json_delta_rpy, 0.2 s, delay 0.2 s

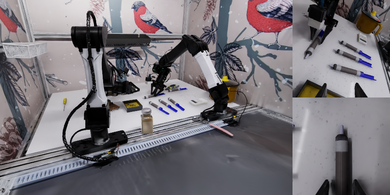R 386 -110 23, -7 51 -86, 99 15 1, 37. L 272 64 109, 12 -94 -32, -90 -25 37, 40. Camera -511 336 390, 85 -37 -37, -40 -92 0

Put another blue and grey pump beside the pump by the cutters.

{"right": {"position": {"x": 0.1, "y": 0.1, "z": 0.5}}}
